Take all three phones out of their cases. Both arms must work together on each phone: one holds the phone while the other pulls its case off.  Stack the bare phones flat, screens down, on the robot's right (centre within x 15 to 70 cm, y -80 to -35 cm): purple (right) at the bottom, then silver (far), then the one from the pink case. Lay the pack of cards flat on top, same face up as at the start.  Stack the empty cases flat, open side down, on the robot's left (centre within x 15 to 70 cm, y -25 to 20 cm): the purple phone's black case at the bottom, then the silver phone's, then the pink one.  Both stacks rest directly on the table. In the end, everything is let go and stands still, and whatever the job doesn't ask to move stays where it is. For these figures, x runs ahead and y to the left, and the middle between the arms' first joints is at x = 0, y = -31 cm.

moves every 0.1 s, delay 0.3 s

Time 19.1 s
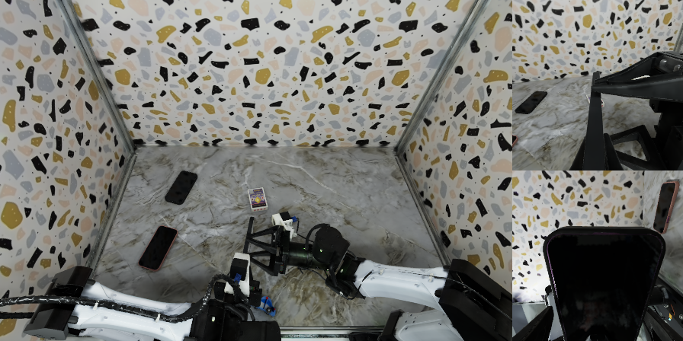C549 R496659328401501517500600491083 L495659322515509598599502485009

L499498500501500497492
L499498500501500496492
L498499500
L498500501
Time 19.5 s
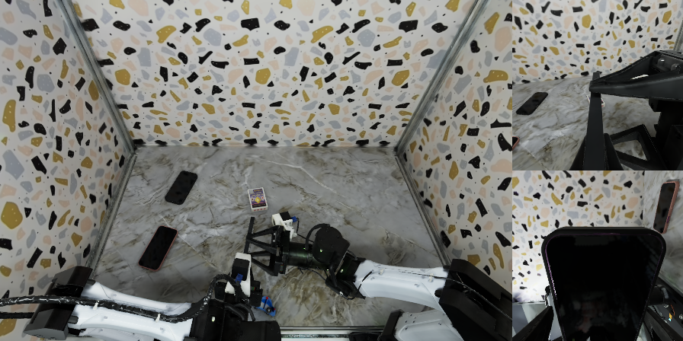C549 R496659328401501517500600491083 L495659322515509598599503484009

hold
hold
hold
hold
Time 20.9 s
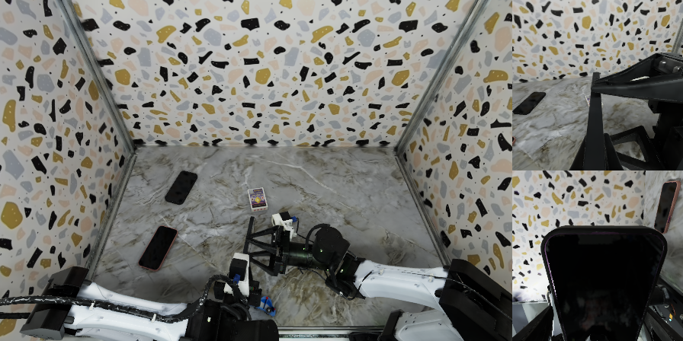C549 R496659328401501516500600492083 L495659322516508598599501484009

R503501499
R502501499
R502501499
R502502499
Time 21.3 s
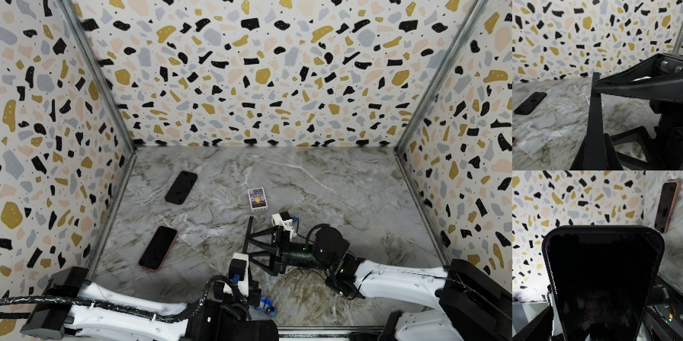C549 R496659328401501516499600492083 L495659322515508598599501485009

R501502499
R501502499
R501502500
R501502500
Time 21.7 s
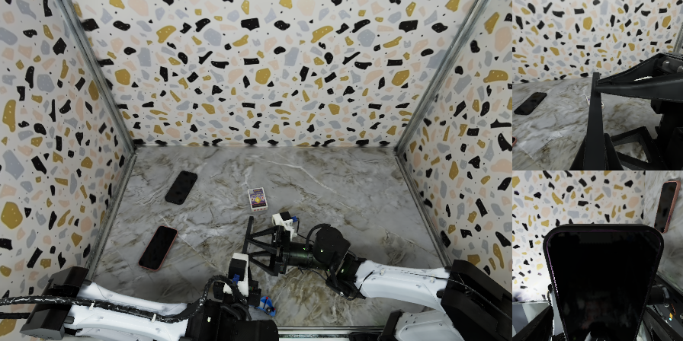C549 R496659328401501516500600492083 L495659322515508599599501485009

hold
hold
hold
hold
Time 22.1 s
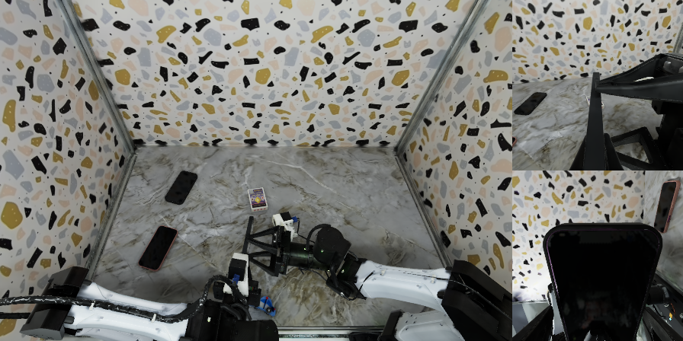C549 R496659328401501516500600491083 L495659322515508599599501485009

hold
hold
hold
hold
R500500500499500501463
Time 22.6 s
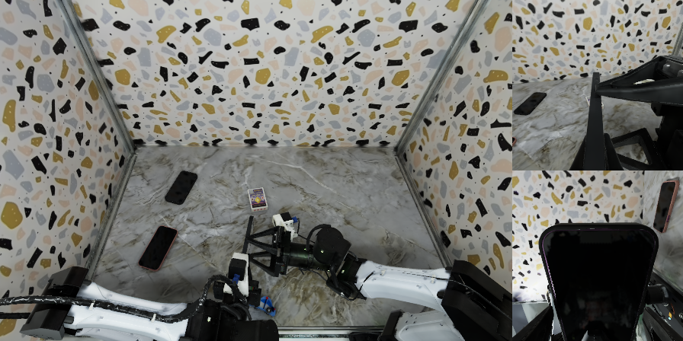C549 R496659328401501516500600491083 L495659322515508599599500485009

R500500500500500501463
R500499500500500501473
R500499500500500501473
R500499500500500501473
hold
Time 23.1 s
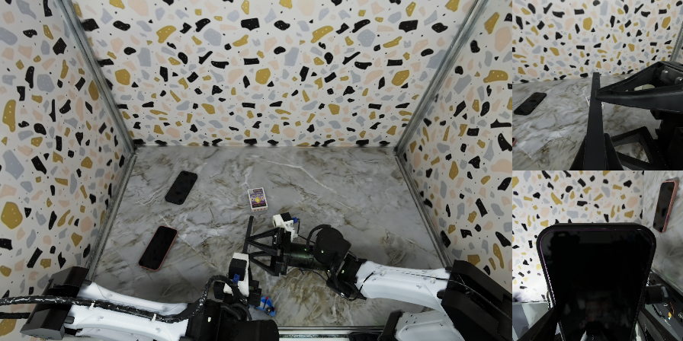C549 R496660328401501517500600491074 L495659322515508599599500485009

hold
hold
hold
R496497501501498501490
R493496501502497501490
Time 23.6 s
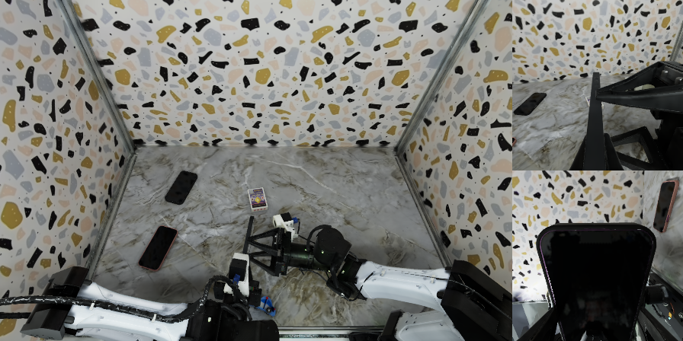C549 R496660328401501517500600491074 L495659322515508599599501485009

R490494502503496502490
R488492502504496502490
R489491501504496501490
R489490500504496501490 L503501499
R487490500505496501490 L504501498498501498492
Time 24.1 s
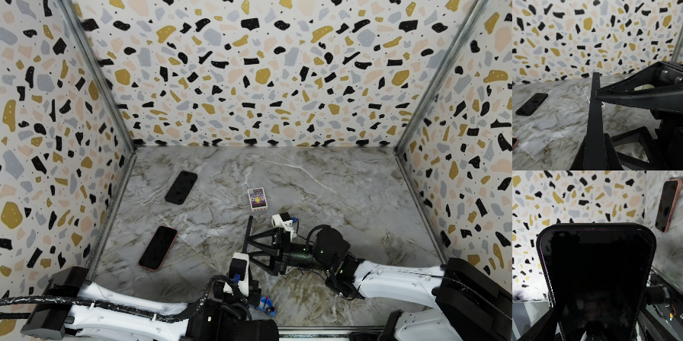C549 R496660328401499515498600492073 L494659322514508599599502485009

R487490500505496501490 L504502498498501498492
R486489501505496502490 L505502498497502498492
R486487502505496502490 L507502498497502498492
R486487502505496502490 L508502498496503497492
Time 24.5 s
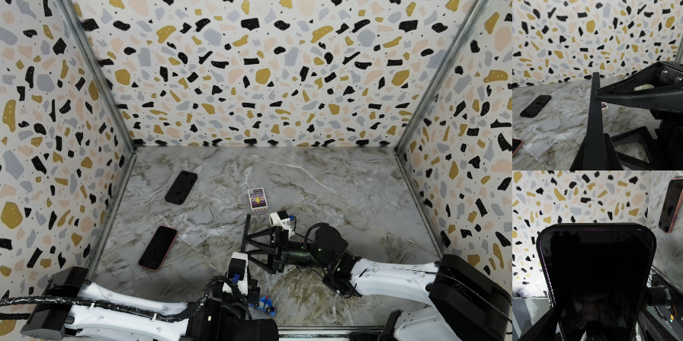C549 R494659329401498514497600493073 L493658323513506599599504487009

R488487501505496502490 L509502497496503497492
R489489500504497501490 L510503496495504497492
R490489500504498501490 L511504496495504496492
R490489500504498501490 L511504496495505496492
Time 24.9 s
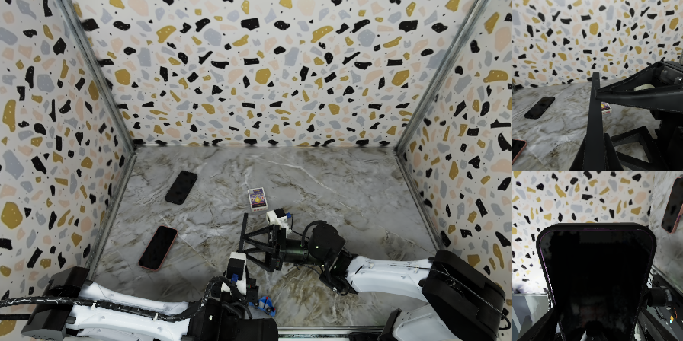C549 R493659329401497511496600495073 L492658323511504599599505489009

R490489500504498501490 L512504496495505496492
R490490500503498501490 L511504496494505496492
R491492499503498500490 L512507496494505496492
R491493499503498500490 L512508496494505495492
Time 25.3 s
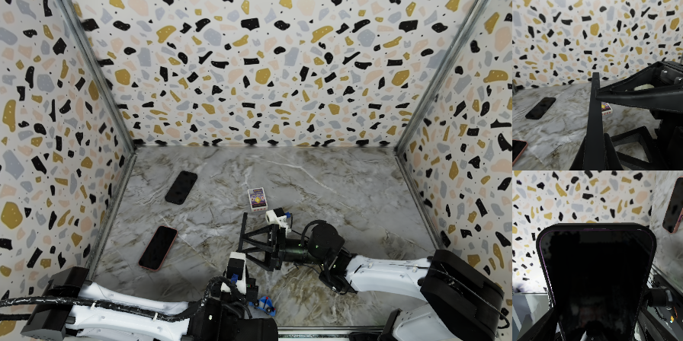C549 R493658329401496511496600496073 L492657323510504599599505490009

R491493499503498500490 L512508496494505495492
R491493500503498500490 L512508496494505495492
R491493500503498500490 L512508496494505495492
R491493499503498500490 L512508496494505495492
R491493499503498500490 L512508496494505495492
R491493499503498500490 L512508496494505495492
R491493500503498500490 L512508496494505495492
R491493500 L512508496494505495492
R488492499503498501490 L512508496494505495492
R485491499503497502490 L512508496494505495492
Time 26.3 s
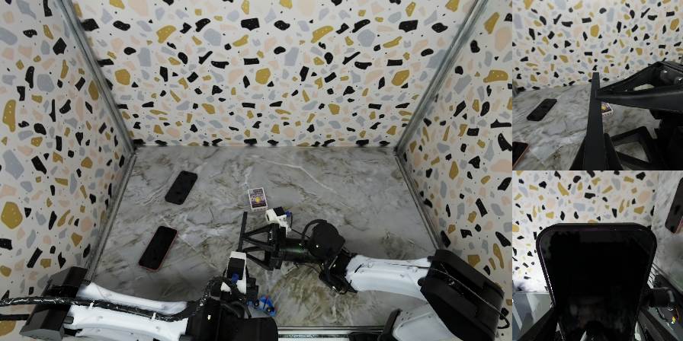C549 R493657329401495510495600496073 L492657323510503599599506490009

R482490499504496502490 L512508496494505495492
R480490498504495503490 L512509496493505494492
R482491497503496502490 L513509495493506494492
R482492496503495502490 L515510494492506493492
R480491495502495501490 L517511494491507492492
R481491495502495501490 L517511494491507491492
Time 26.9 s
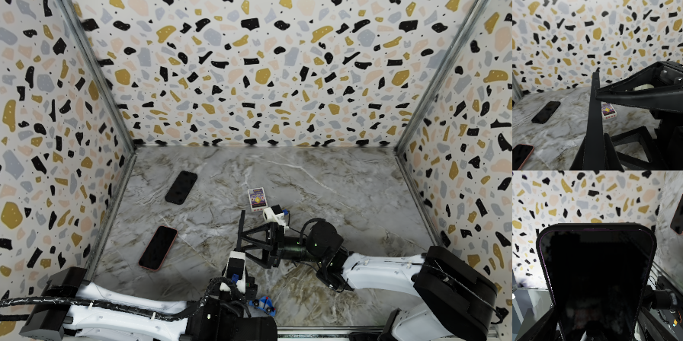C549 R491656330401493508492600499073 L490656324508501600599509492009

R483491495502496501490 L519511493490507491492
R484492495501496500490 L520511493490508491492
R485492495501496500490 L520511493490508491492
R485491495501497501490 L521510493490508491492
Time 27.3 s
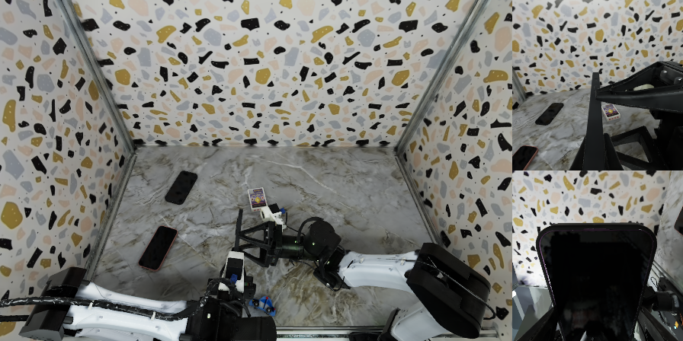C549 R490656330401491507491600500073 L489655324507500600599510493009

R485492495501497500490 L521511493490508491492
R485492495501497500490 L521511493490508491492
R485492495501497500490 L521511493490508491492
R485492495501497500490 L521511493490508491492
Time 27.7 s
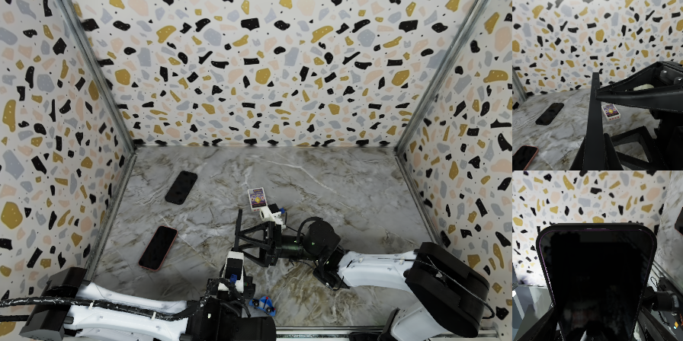C549 R490656330401491507491600500073 L489656324507500600599510493009

R485492494501497500490 L521511493490508491492
R485492494501497500490 L521511493490508491492
R485492495501497500490 L521511493490508491492
R485492495501497500490 L521511493490508491492
R485492495501497500490 L521511493490508491492
R484491494501496501490 L521511493490508491492
R482491494501496501490 L521511493490508491492
R480490494501495502490 L521511493490508491492
R479490493501495502490 L521512493489508490492
R479491493501495502490 L522512493489508490492
R479491492501495502490 L523513492489509489492
R480490492501495502490 L524512492489509488492
